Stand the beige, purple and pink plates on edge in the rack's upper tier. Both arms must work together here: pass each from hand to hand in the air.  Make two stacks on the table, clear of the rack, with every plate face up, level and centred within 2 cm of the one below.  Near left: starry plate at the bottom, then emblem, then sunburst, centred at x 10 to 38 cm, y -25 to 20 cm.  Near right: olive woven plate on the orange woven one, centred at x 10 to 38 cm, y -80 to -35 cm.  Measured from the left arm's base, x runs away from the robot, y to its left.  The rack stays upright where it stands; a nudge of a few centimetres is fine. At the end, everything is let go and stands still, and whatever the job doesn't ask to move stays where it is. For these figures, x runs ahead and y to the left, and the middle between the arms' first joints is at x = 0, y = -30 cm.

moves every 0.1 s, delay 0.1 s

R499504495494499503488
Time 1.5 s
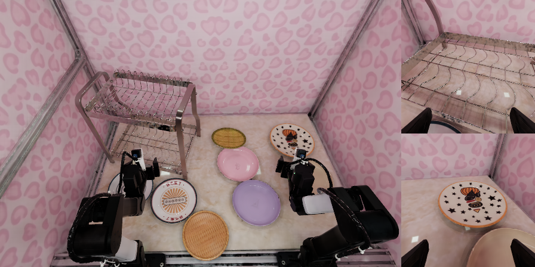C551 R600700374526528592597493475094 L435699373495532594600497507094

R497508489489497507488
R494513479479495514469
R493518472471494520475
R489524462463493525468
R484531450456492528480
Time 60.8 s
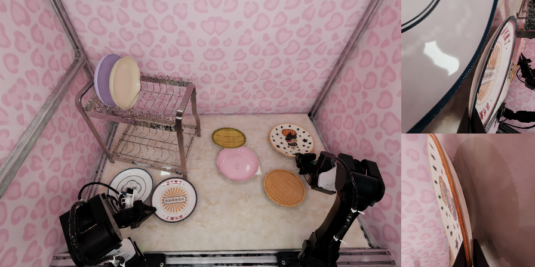C551 R616721393488546588504589454005 L450720324570558542550418528005

R500496502
R501496502
R501496502
R500496502
R500496502
R501496502
R501497502
R500497502
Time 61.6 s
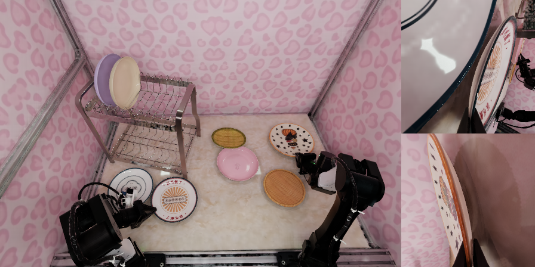C551 R616721393488545588504589455005 L450720324571557542549418529005

R500497501
R500498501
R500498501
R500485501499500500495 L499493494
R500473501 L497485487
R500451501497500500495 L496471481
R501435502496500499495 L496460478501502502496
R495438497495498499495 L498446478498503502496
R489452490492495500495 L500437477495503502496
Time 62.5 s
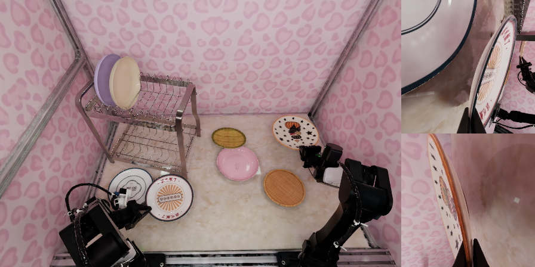C551 R617703395489543589506590457005 L446710322568556547549417528005

R472483476489488501495 L495438480490495502496
R457507465486481503495 L490443482487486502496
R438519454486472503495 L482452485484473501496
R423522447489465502495 L475457490483464501496
R414519443491461502495 L469459493485458500496
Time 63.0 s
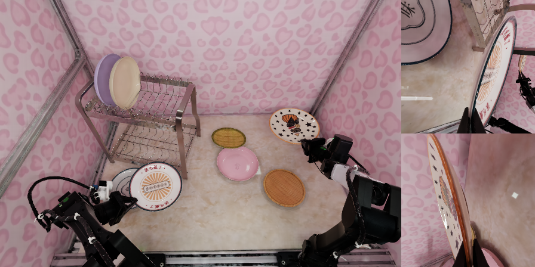C551 R608690388476546586515589457005 L438685321554562558548421539005

R412515442493458502495 L465458495488454500496
R414512441494458502495 L463457495492451498496
R417513439494458502495 L462455496497450497496
R417515436493458502495 L462453496502449496496
R418516433492458503495 L459452496505449498496
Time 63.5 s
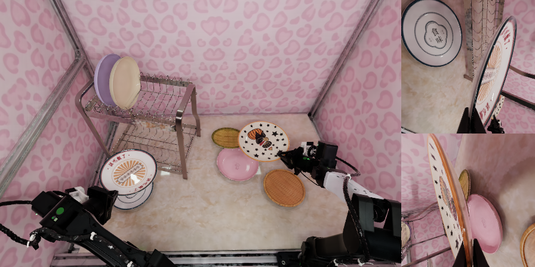C551 R578691372441548565537588469005 L427665320517565574515424563005

R419516430491458503495 L462458497506456500496
R421515429490459503495 L463464498506463502496
R424514428489459503495 L468476499504474504496
R426512428489460502495 L473484500502483506496
R429510430488460502495 L478487501502490509496
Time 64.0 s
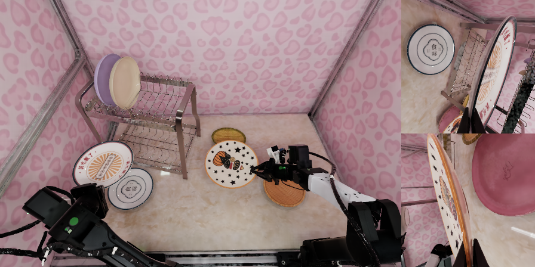C551 R547693352418550528550586492005 L420653318489562578481422560005

R430509433488460501495 L481487501502493511496
R436510437488462501495 L482487502502495513496
R441512438488465500495 L482487501501496514496
R459521448487473500495 L484488501501497513496
R475529458486480499495 L486489501501498511496
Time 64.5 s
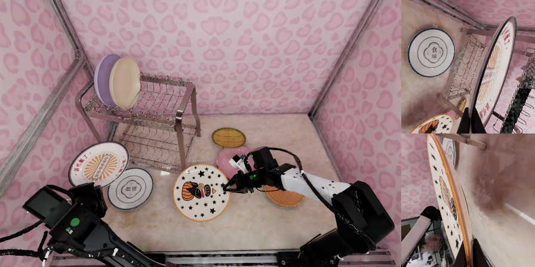C551 R518695333415551488549585518005 L418653318484562577478422559005

R492535470486488499495 L490492502502499508496
R499536479488493499495 L494494502501500505496
R502525481489495500495 L497497502501500503496
R504518479488495500495 L499499501
R505512478488495499495
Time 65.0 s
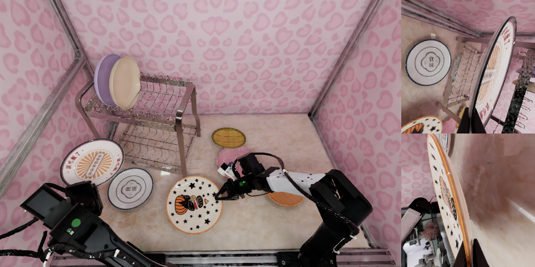C551 R512705330417552480548585521005 L415650318478560577483420557005

R506510477487495499495
R507511476486495498495
R507512476486496498495
R507511477486496498495
R507509480487497498495
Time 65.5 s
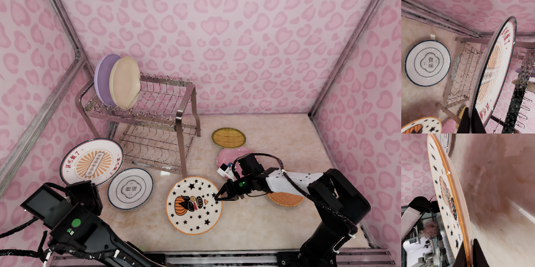C551 R513706329417551478547586521005 L415650319477559577484420557005

R505504486490498498495
R503501490494498499495
R502500494497499499495
R501500498
hold
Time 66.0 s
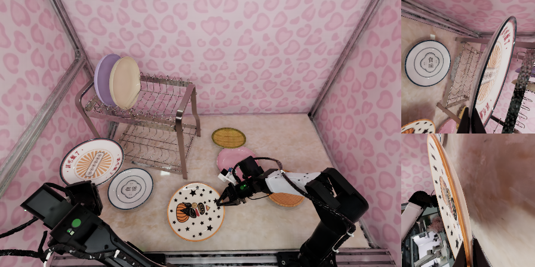C551 R514707325418549471548587514005 L415650319477559577484419557005

hold
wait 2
R500509500500500500495
R500518499
R500519499499501500495
R500521499
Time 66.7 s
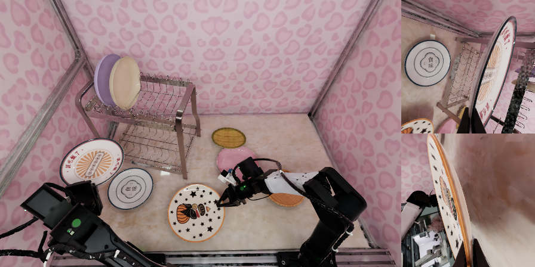C551 R514710324419550470548587513005 L415650319477559577484419557005

R499517502
R498515503501501502495
R498512503
R499510502
R498509502
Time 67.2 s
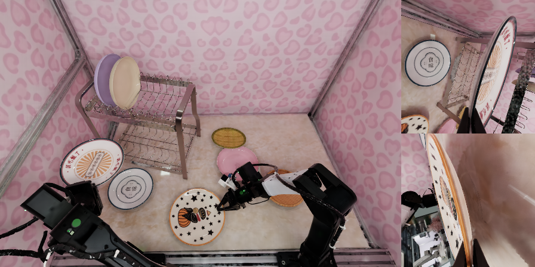C551 R515717323419550470548587512005 L415650319477559577484420557005

R498509502
R499508502
R498503501499501501516
R497498500499501501516
R498499500499501500512
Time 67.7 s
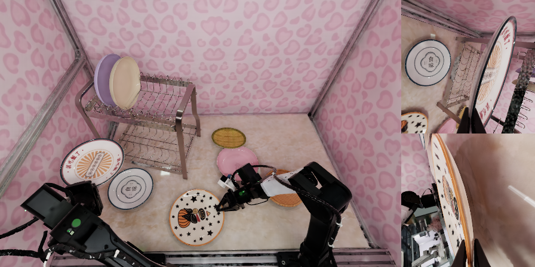C551 R514718323418547469546588513013 L415650319478560577483420557005

R501504502499503496500
R502506502500503495500
R502507503500503495500
R502507503500503495500
R502507503500503495500
R502507503500503495500
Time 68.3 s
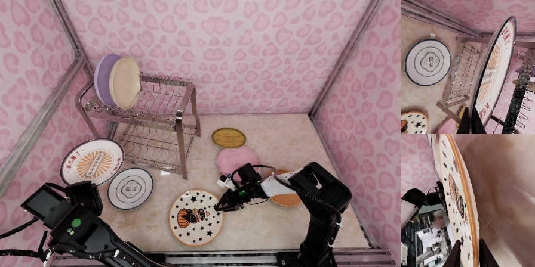C551 R513717323417545468543589512020 L415650319478560577483420557005

R502507503501503495500
R502506503501503495500
R501505502501502496500
R501503501
hold
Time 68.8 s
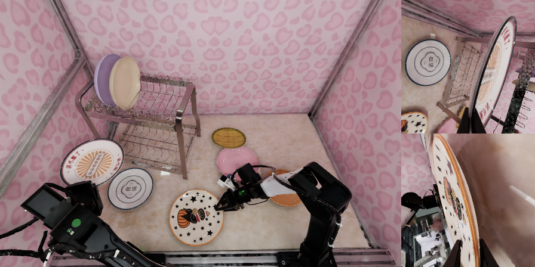C551 R514718324418548470547587512020 L415650319478560577483420557005

hold
hold
hold
hold
R509492503
R517486506
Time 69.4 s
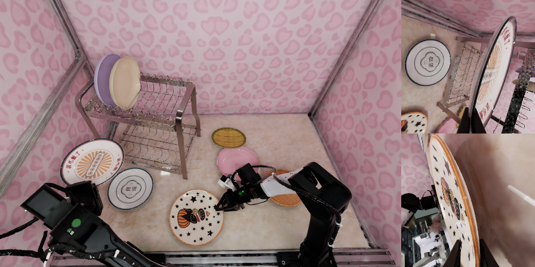C551 R514719323418549470548587511020 L415650319478560577483420557005

R527476509
R532469513
R525463509
R517461501498497500500
R496467493496499493500
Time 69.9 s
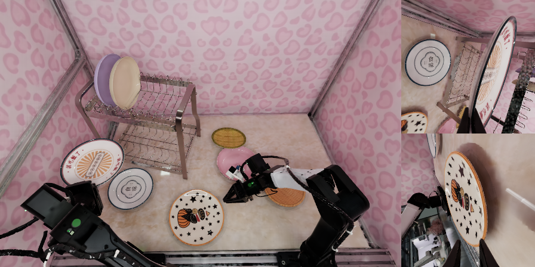C551 R522708329417550474548587514020 L415650319478560577483420557005

R479472492496502486500
R455480493497509479500
R439488498498516474500
R432497506499526475505
R430503515502534478505
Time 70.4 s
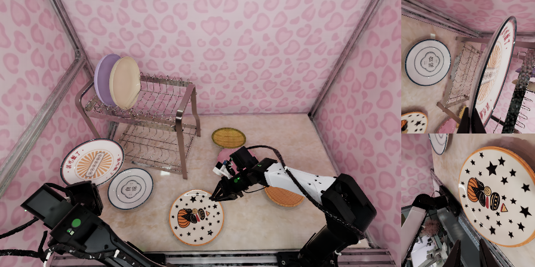C551 R506694324426562475560578516020 L415650319478560577483420557005

R429513521503541482500
R428517524504544485500
R426516527506546491500
R424512529508546496500
R426515529507547505500
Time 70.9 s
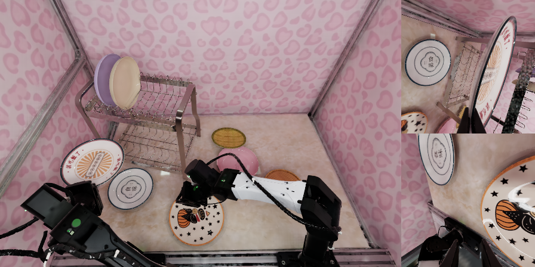C551 R474694322435576503575565495024 L415650319478560577483420557005

R428519529506547511500
R441527528505542514500
R451529529504536514500
R469529528504526511500
R481528527504518508500
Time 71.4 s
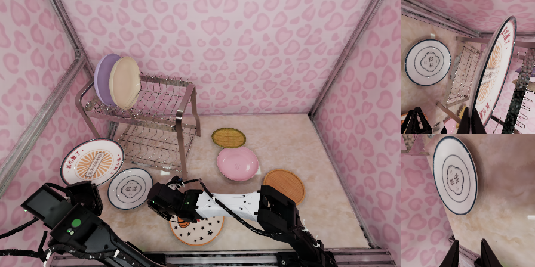C551 R448702325436569534561573469024 L415650319478560577483420557005

R491519522504512505500
R494512517504509503500
R497509515503507502500
R498509513503506501500
R498511512503505500500
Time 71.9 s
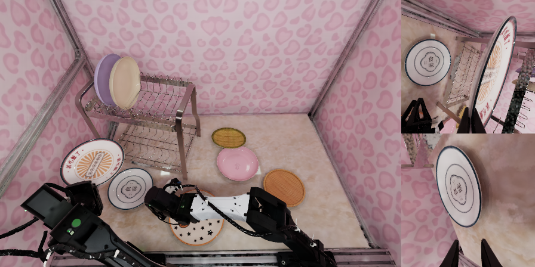C551 R445705328435565541554576464024 L415650319478560577483420557005

R499512511502504500500
R500512509502503499500
R501508506
R500503503
hold
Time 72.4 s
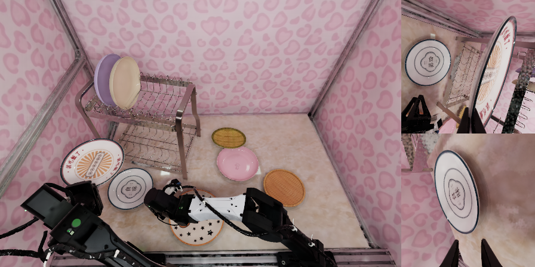C551 R445708330437564544553577464024 L415650319478560577483420557005

hold
hold
hold
hold
R499511502500500501500
R497520504
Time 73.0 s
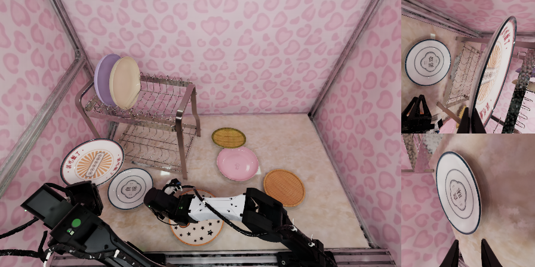C551 R444708330437563544552578464024 L415650319478560577483420557005

R494528506500500502500
R493533509
R495523508500500502500
R492512509
R488502510500499503500
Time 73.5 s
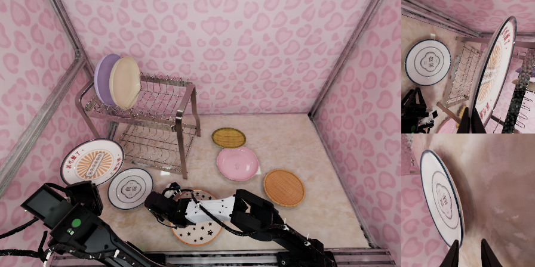C551 R443719332437563545552577464024 L415650319478560577483420557005

R488497508500499503500
R490501507
R493506506
R493508505
R497509504
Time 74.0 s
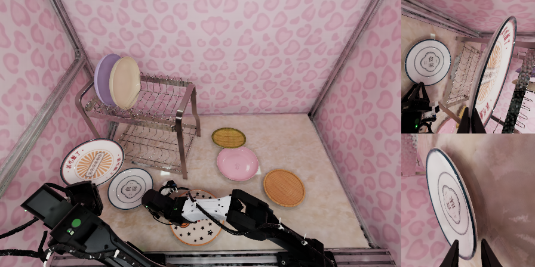C551 R437718335434560546548580465024 L415650319478560577483420557005

R499509503499498498500
R499509503499498498500
R497509504499498498500
R498508503499498498475
R501507501499498497475
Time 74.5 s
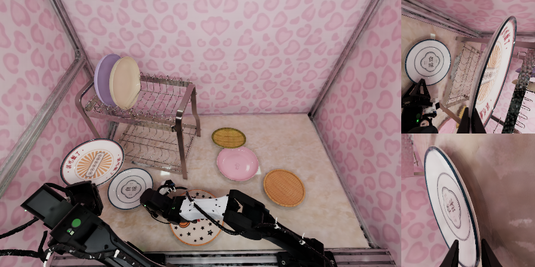C551 R435720337434559546548580464016 L415650319478560577483420557005

R502505500499498497491
R502504500499498498500
R502504500499498498500
R502504500499498498500
R502502500501498501496
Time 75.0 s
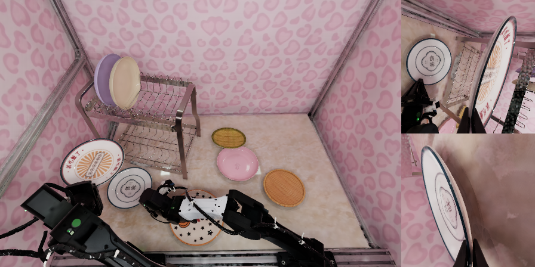C551 R435721337434560546548580464005 L415650319478560577483420557005

R502499500504499504496
R502499499503499504496
R502498499503499502496
R502496499
R502496499
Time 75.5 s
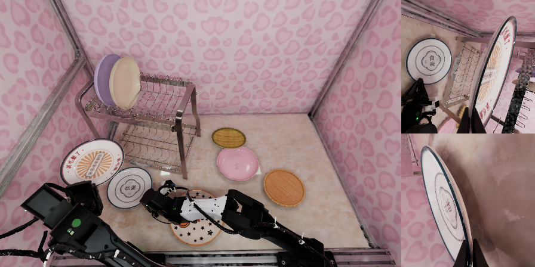C551 R435722337432557546546582466005 L415650319478560577483420557005

R502496499
R502496499
R502496499
R502496499
R503496499
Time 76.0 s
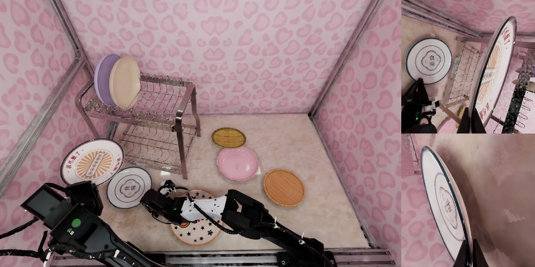C551 R435722337431556546546583467005 L415650319478560577483420557005

R503496499
R502496499
R501497500
R500497500
R500497500
